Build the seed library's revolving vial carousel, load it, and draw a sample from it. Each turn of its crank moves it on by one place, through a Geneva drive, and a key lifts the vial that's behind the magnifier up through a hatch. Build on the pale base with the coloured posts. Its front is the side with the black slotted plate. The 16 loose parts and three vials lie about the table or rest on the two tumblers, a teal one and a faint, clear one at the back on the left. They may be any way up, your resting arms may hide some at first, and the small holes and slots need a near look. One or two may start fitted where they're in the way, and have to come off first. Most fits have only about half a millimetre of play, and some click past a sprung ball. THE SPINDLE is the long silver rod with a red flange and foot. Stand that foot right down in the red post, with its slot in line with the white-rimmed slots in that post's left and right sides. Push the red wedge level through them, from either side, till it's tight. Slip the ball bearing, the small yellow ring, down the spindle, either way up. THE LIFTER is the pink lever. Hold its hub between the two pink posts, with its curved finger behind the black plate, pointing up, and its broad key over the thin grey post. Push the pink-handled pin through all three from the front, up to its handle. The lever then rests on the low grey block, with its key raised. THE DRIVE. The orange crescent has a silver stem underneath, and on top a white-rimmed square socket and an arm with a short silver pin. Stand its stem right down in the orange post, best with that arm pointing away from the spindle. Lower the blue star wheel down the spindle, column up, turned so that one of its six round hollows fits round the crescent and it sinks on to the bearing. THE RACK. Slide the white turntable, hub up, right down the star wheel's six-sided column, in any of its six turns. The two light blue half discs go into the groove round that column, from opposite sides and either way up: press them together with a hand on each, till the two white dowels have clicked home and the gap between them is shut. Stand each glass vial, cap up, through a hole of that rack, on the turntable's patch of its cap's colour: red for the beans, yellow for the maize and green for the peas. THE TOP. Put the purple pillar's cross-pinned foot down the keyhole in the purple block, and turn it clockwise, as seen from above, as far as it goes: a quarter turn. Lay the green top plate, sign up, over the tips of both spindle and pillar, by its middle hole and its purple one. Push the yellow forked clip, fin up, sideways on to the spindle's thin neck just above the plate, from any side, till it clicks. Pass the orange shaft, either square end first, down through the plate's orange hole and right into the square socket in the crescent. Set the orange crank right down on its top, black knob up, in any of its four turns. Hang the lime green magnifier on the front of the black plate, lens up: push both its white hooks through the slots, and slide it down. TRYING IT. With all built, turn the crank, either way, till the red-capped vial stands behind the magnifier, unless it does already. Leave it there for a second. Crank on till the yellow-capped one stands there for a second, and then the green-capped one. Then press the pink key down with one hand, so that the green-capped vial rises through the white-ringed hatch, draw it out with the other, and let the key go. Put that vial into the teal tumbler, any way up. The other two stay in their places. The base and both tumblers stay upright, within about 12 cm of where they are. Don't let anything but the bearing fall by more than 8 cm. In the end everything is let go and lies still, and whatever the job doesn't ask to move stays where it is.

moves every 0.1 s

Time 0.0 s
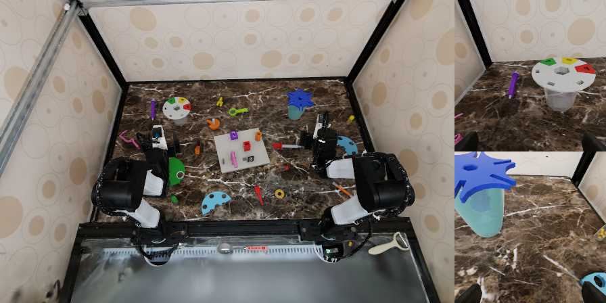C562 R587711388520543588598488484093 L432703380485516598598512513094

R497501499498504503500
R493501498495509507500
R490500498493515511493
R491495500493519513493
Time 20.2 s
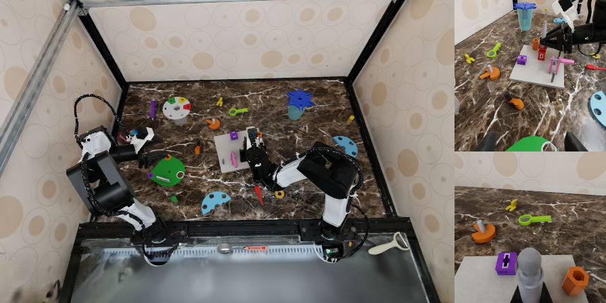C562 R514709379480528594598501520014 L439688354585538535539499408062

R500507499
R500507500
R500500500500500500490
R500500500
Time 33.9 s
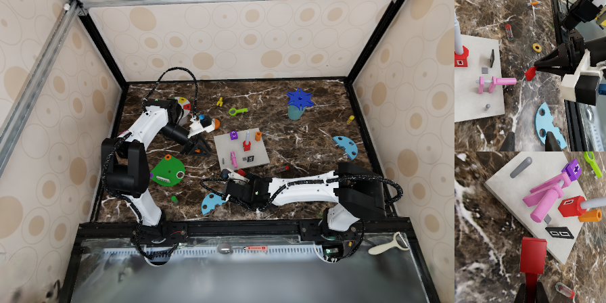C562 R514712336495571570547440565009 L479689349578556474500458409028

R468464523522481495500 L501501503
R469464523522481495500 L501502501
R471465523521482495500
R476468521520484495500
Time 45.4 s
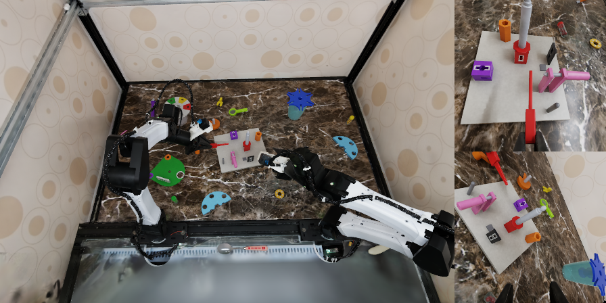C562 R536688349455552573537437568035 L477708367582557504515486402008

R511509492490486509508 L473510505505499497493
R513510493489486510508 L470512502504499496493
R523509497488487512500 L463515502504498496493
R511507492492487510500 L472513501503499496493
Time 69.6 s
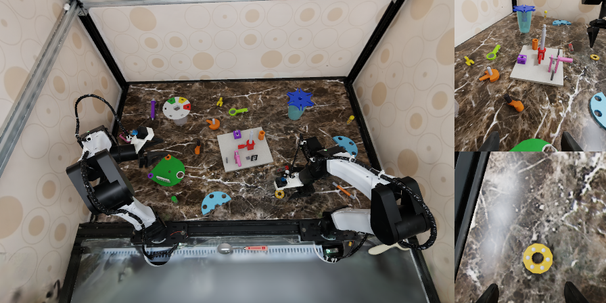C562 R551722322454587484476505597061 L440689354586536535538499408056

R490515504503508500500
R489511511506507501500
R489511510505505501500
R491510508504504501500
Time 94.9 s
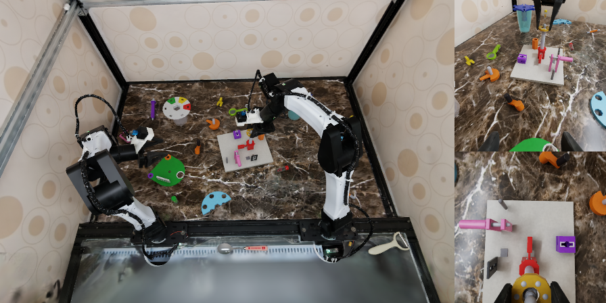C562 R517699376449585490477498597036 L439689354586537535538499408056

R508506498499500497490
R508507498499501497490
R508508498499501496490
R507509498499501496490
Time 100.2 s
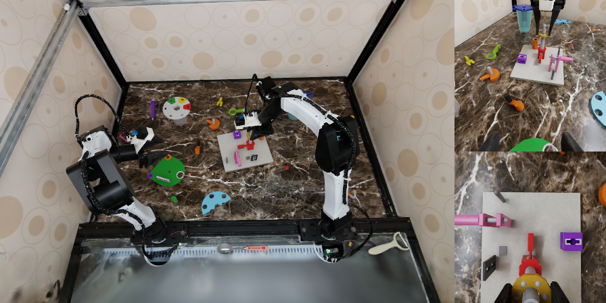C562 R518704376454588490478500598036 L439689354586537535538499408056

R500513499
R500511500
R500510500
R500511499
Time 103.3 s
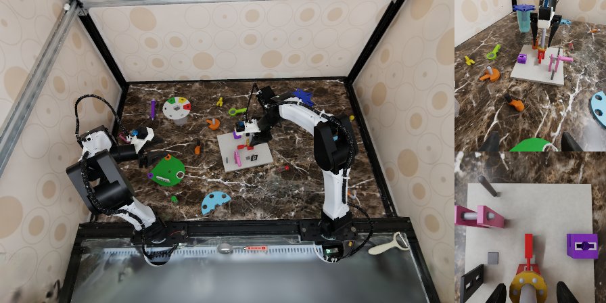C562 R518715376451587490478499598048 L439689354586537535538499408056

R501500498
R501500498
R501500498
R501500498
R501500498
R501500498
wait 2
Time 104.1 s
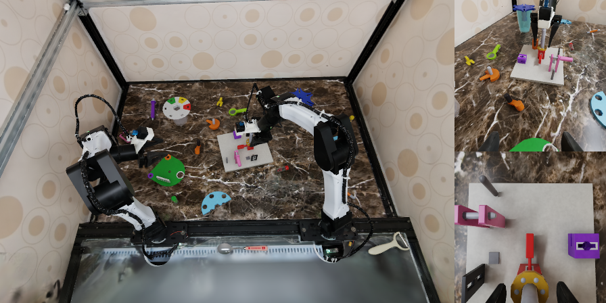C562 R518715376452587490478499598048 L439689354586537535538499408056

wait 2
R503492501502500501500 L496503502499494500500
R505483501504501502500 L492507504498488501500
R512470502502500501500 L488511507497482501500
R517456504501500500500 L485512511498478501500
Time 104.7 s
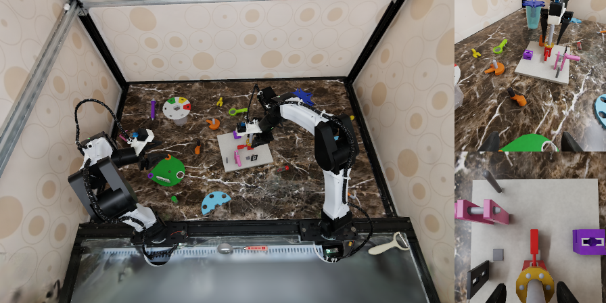C562 R520714375453587488479502598048 L438691354581539543548497412056

R514455506 L486509513499482501500
R506448501503504501500 L484508515499482500500
R501448491501509500500 L482508516499482501500
R499446489501513499500 L483510514498482501500
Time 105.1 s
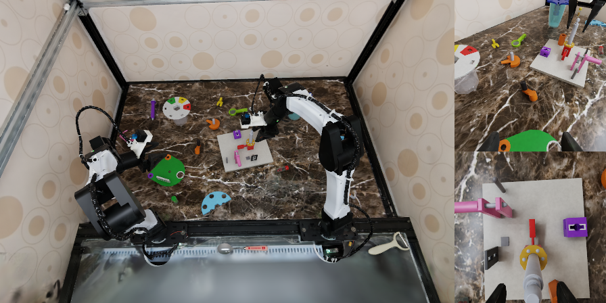C562 R523703376453587489484504599048 L436694355573540556563494422056

R495442489502517499500 L482510514499481502500
R492442487502520498500 L480510516499480503500
R494450489502519498500 L480509515499481503500
R494458489502523497500 L477508517500478504500
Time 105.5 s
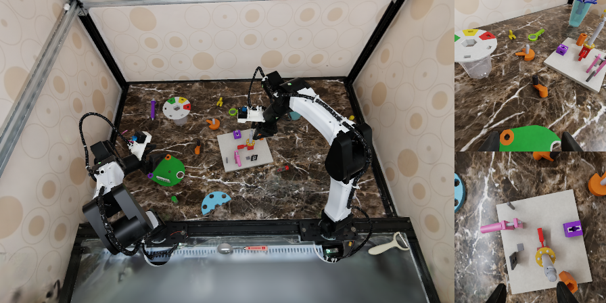C562 R520690370453588495500506600048 L434697357563542566575491435056

R495465490502526496500 L475509518500476504500
R495472490501529496500 L474511519500473505500
R496477490501531496500 L472509521500471505500
R497483493501532496500 L470507522501470506500
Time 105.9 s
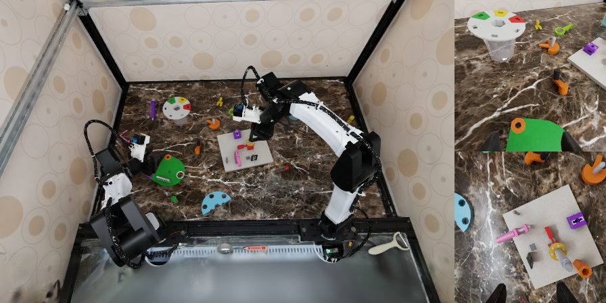C562 R517685364458591502523509597048 L430704358546547575588488454056

R496485495502533497500 L469505522501470506500
R495485496504533497500 L468503522502469506495
R494485496505533498500 L467502522503469506495
R494485497505534498500 L466501521503468507500
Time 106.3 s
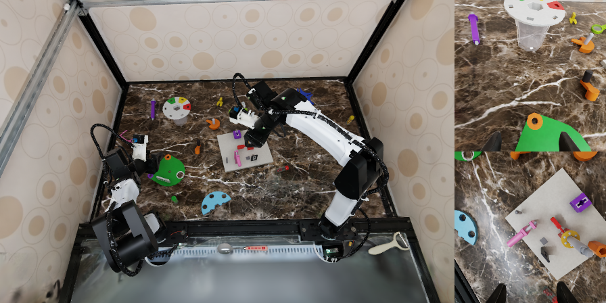C562 R514684359466594509549509587048 L425710361525554581597487479052

R494486498505534499500 L465499521504467507500
R495488499505534499500 L465498521504467507500
R496489498505534499500 L465500519504467507500
R497491498505534499500 L464499519505466507500
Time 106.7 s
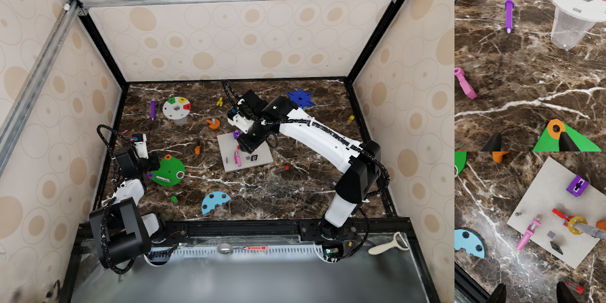C562 R511685355474595516572508569048 L421715364502560580600491504052

R498493498505534499500 L464498518505466507500
R496504494505533498500 L464495517506466507495
R494515491504532498500 L465492517507468507495
R495517494504526498500 L469486517509473507500
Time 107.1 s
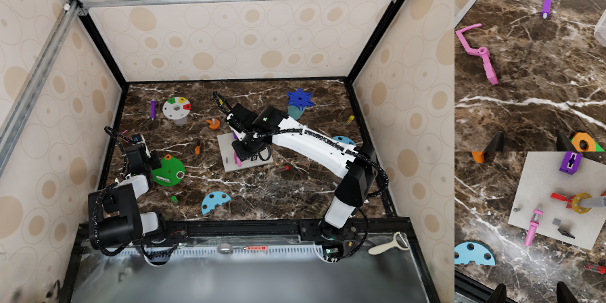C562 R509689348484597520588505548048 L416722365480566573596496529048

R495519500505523499500 L471482519511475507500
R494517507507520501500 L473478521512478506500
R494518508507517501500 L476478521512480506500
R492515508507514501500 L478479520511482506500
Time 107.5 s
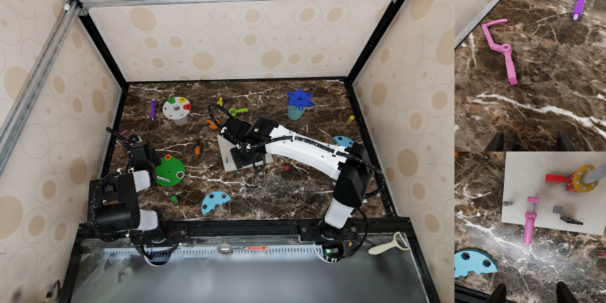C562 R509696346491597521594502533048 L411723367467566568590499545048

R491508510507511502500 L482479518511486506500
R492505510507509502500 L483480518511486505500
R494504510507508501500 L484481517511486505500
R494505509507507501500 L484481518510486505500
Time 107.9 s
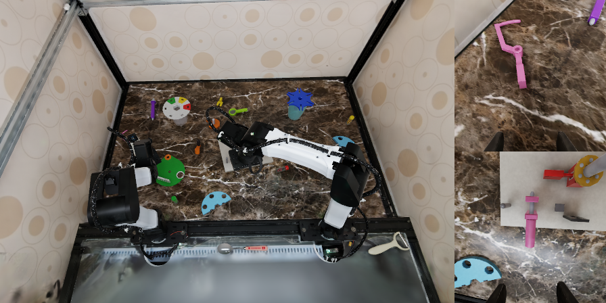C562 R508699345492597522597502526048 L409724368460566564585501552048

R494506508507507500500 L485482517510486505500
R495505508507506500500 L485482516510487505500
R495502510507505501500 L485485515509487505500
R496499511507504501500 L485486514508487505500
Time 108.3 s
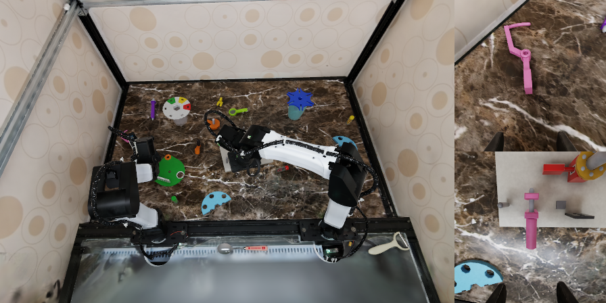C562 R508702344494597522598502522048 L407725369454565561580502559048

R497498511507503501500 L487484514508489505500
R497497511507502500500 L489483513509491505500
R497497511507502500500 L491484510508493505500
R497497510507502500500 L492485510507494504500
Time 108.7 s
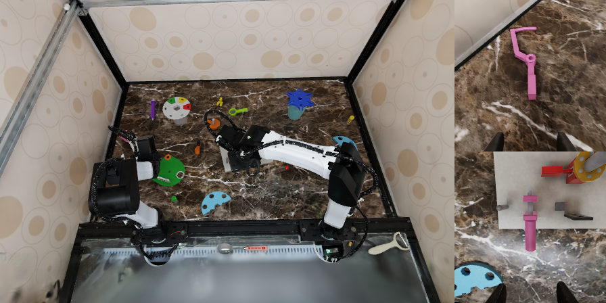C562 R507702345494597524598501521048 L406724370451564559578502563048

R497497509506501501500 L492485510507495504500
R497497506504501501500 L492485510507495504500
R498498504 L494487509507496504500
L496490508506497503500
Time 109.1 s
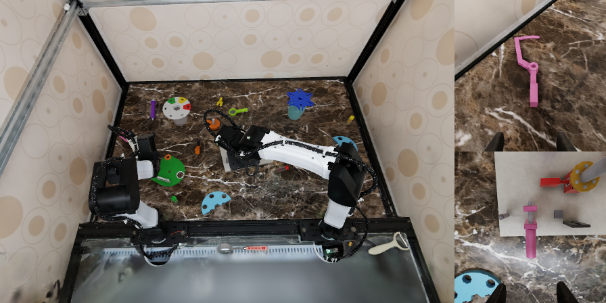C562 R507701347494596528598501520048 L405722372447561559576502565048

L497493506504499502500
L498495504
L499497502
hold
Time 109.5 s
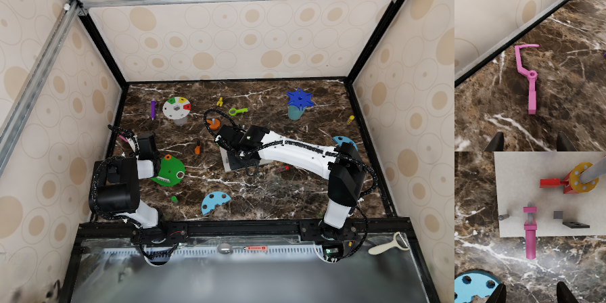C562 R507701347494596528598501519048 L404721373446558561575501566048

hold
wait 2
R499510503499499501495
R498519505499499501495
R499520505
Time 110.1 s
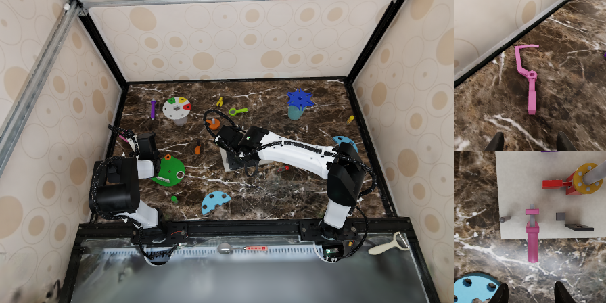C562 R506703348493596528598501519044 L404721373446558561575501566048

R499523504
R498520506
R499519507
R499516505
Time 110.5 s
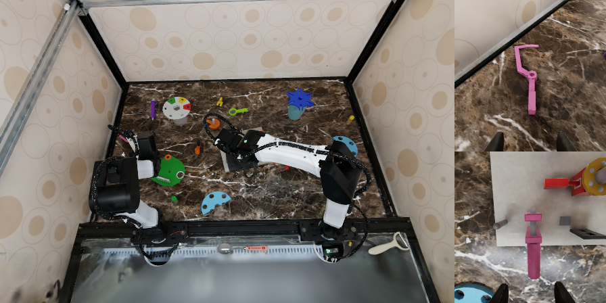C562 R506709349494596528598501519044 L404721373446558561575501566048

R499514504
R499512503
R500512503
R502511502
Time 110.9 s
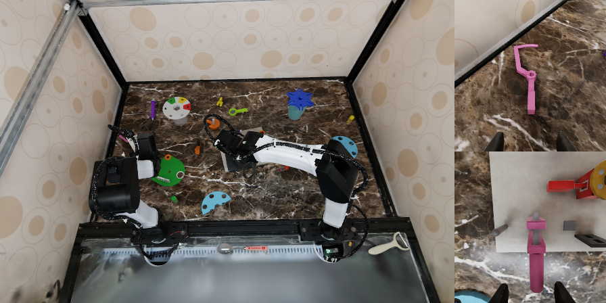C562 R505712350493596529598501520044 L404721373446558561575501566048

R502511502
R502512502
R502511502
R502509501
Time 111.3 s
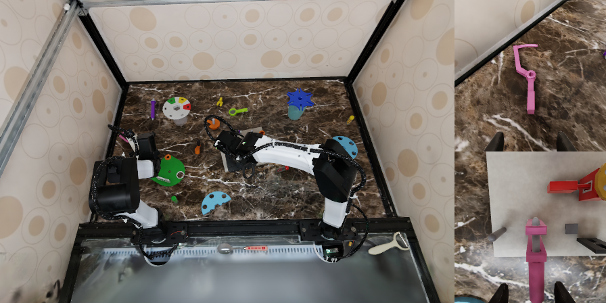C562 R505714351493595529598501520044 L405721373446558561575501566048

R502506500
R502505499
R503505499
R503505499
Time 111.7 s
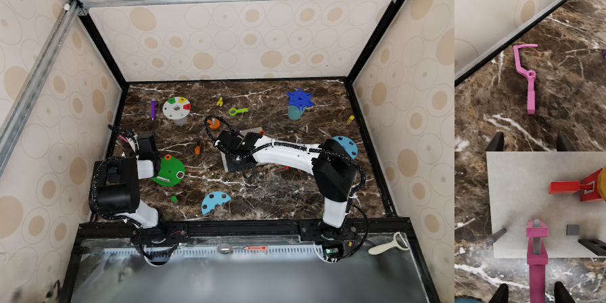C562 R505715351493596528598502520044 L405721373446558561575501566048

R503504499
R501502499
hold
hold
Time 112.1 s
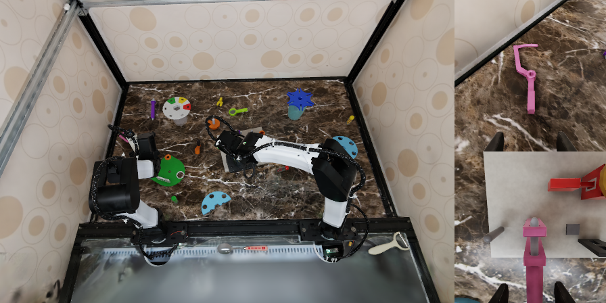C562 R505715351492596527598502521044 L405721373446558561575501566048

R500500500500500501460
R500500500500500501460
R500500501500500500479
R499499500500500501489
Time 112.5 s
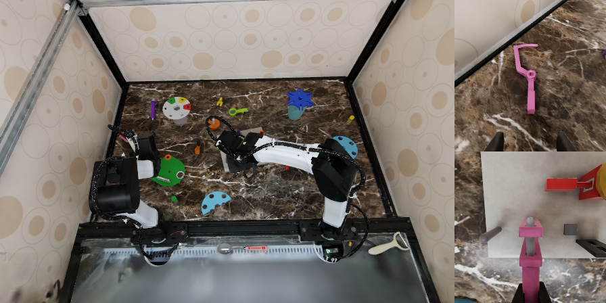C562 R506716351493596527598501521012 L405721373446558561575501566048

R498499500500500501489
R498499500500500501489
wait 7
R499497498
R500495496
R501494495
R502493494
R503491492
R504491492
R504491489
R505491486
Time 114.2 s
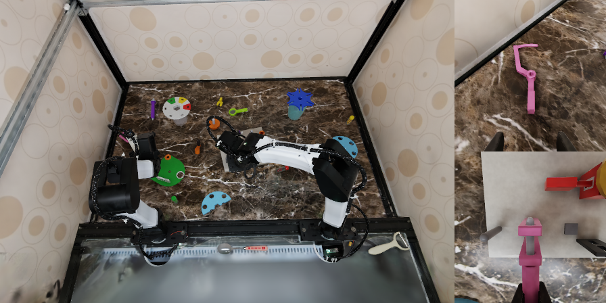C562 R506716351492596528598503520012 L405721373446558561575501566048

R505491486
R506490484
R500500500500500500490
R500500500
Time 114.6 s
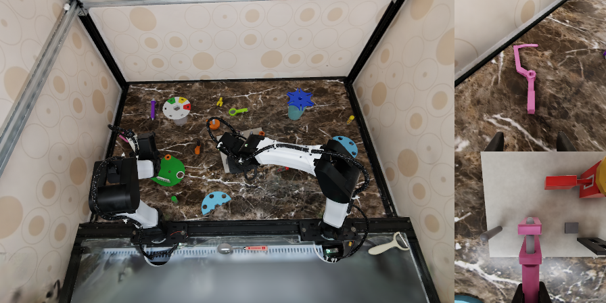C562 R506716350491596528598503520012 L405721373446558561575501566048

hold
hold
L514498502497505499494
L529497504493511499494
L541495507490515499493
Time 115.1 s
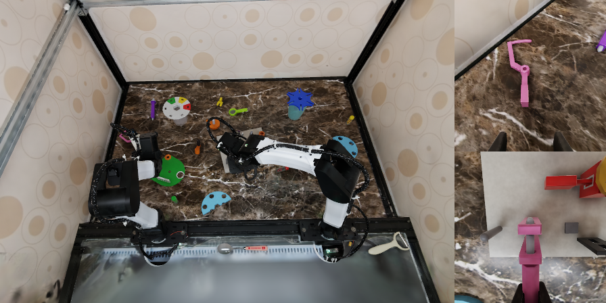C562 R506716350491596528598503520012 L409720373450560562579503561041

L546494509488518499495
L535497506488514499500
L534500502487514499495
L537501501486515499495
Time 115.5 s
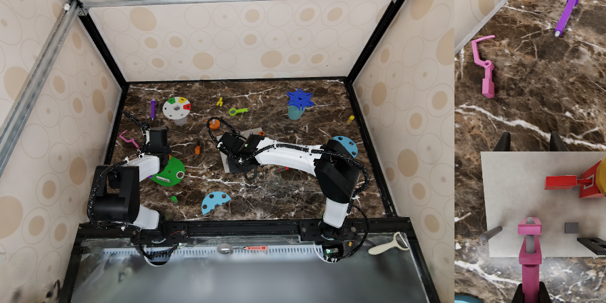C562 R506716350491596528598503520012 L421718376461567563588507547035

L534501502488514499500
L536499503488515499495
L538499503486516499495
L534500503488514500500
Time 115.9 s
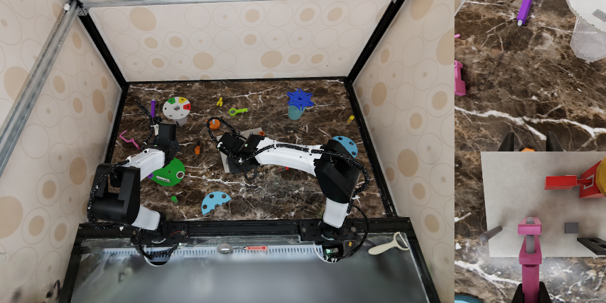C562 R506716350491596528598503520012 L433715378472573562594509532029

L537503503487515500495
L538510499484516500495
L533511499485514500500
L536509500486515500495
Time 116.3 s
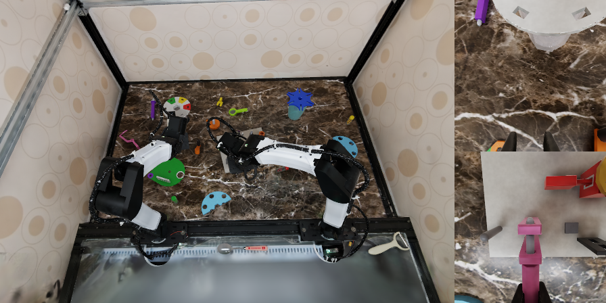C562 R506716350491596528598503520012 L444715379481579558598511517024

L538509500485516500500
L534509500486514500500
L536509500486515500500
L538511499485516500500
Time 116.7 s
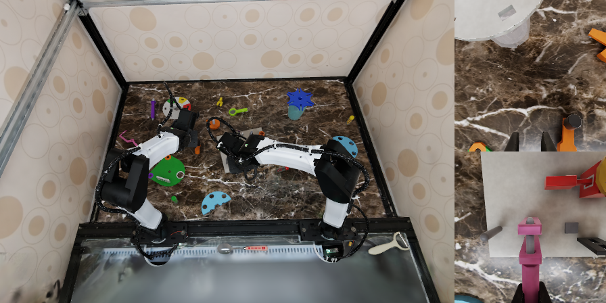C562 R506716350491596528598503520012 L455715381490585552599511501020

L534511499486515500500
L536512499486516500491
L537513498485517500491
L533513497486515500500
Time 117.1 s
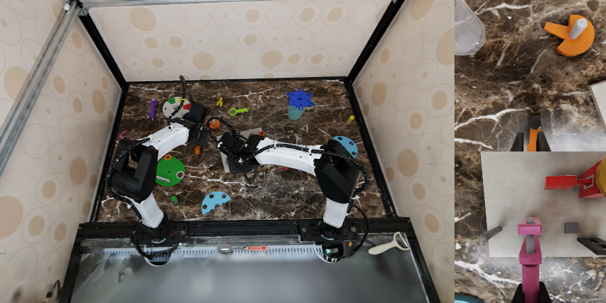C562 R506716350491596528598503520012 L467715383499590544598509485012

L536514497486516500500
L538515496485517501500
L533514497486515501500
L535514496486515501495
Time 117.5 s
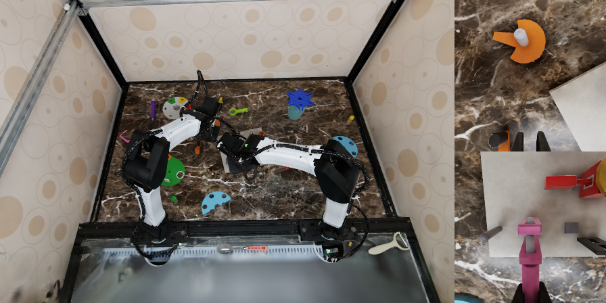C562 R506716350491596527598503520012 L478717384505593536595506469010

L531514494485515501495
L531514495486515501500
L521514492488511501500
L515516490489509501496
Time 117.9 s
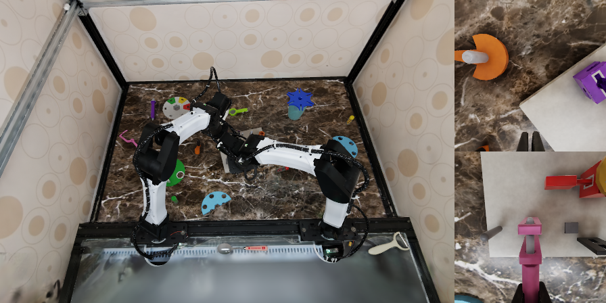C562 R506716350491596527598503520012 L487718385510596527590503458002

L513516491490508501500
L515516494491508501500
L515516494491507501500
L510513493492506501500
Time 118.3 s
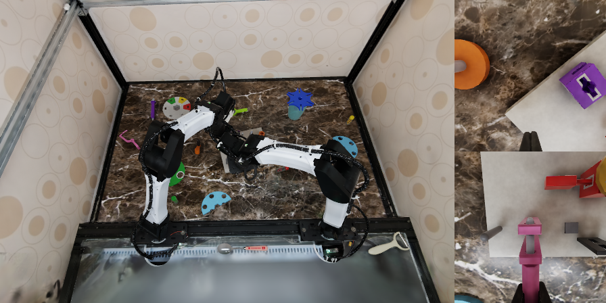C562 R506716350491596527598503520012 L490720386512597522588500452000

L505514493493504501500
L502516493495502502500
L501518494495502502500
L501521494495501502500
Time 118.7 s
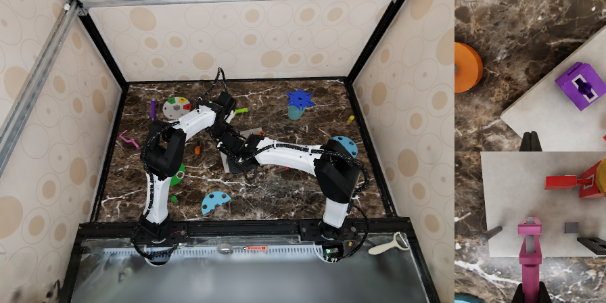C562 R506716350491596527598503520012 L491721385512597520587500451000

L501521494496501502500
L501519494496501501500
L501517494496501501500
L500517493496501502500
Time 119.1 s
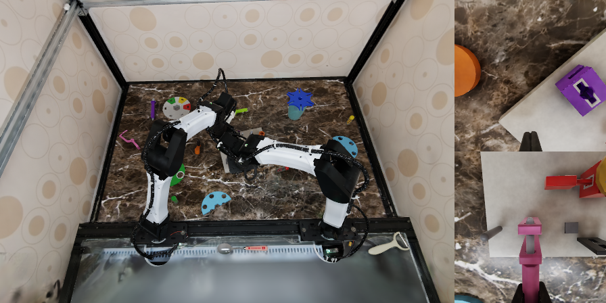C562 R506716350491596527598503520012 L491722386512597521587500450000

L499516492495501502500
L499517492495501502500
L499517492495501502500
L499515492495501502500
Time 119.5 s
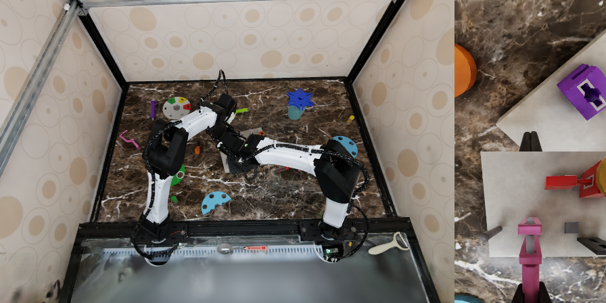C562 R506716350491596527598503520012 L491724385511598519587500450000

L500509494497501501500
L500503497
hold
hold
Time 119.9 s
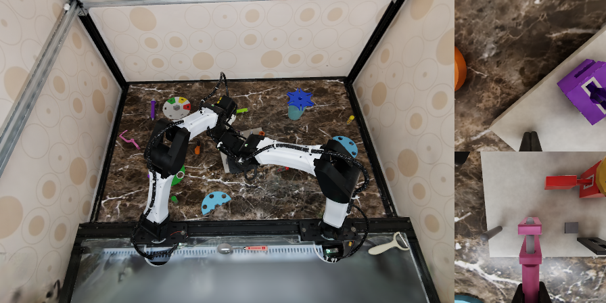C562 R506716350491596527598503520012 L491726384511598517586499450000

L499502499
L499507499
L499509500
L501509502
L501510502
L501510502
L501511502
L501512502
L501513502
L501514502
L501514502
L501515502
L501516502
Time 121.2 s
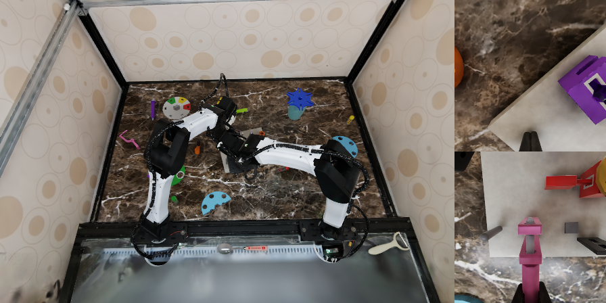C562 R506716350491596527598503520012 L491727383511598517586499450000

L500516502
L500516502
L501517502
L501517502
R501498497499499500490 L501517502
R502495495498499500490 L501518502
R503494492497498499490 L501518502
R504492489496498499490 L501519502
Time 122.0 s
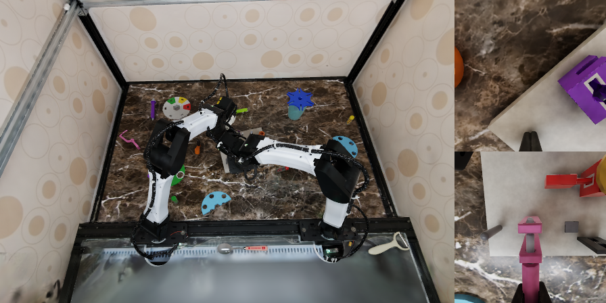C562 R506716349492596526598503520012 L491727383511598517586499450000

R505492486496498499490 L500519502
R505493484497499500490 L501519502
R505493483 L501519502
R505493482 L501519502
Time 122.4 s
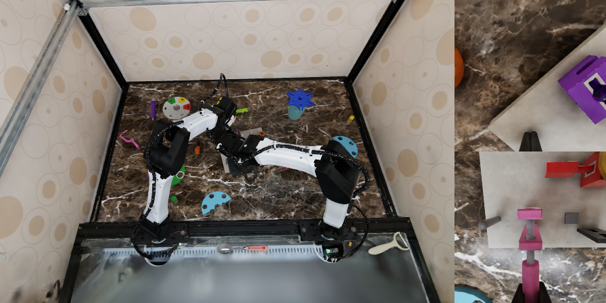C562 R507715347493597524598502521012 L491727383511598517586499450000

R505494481 L501519502
R506494481 L501520502
R505494485 L501520502
R505494485 L501520502
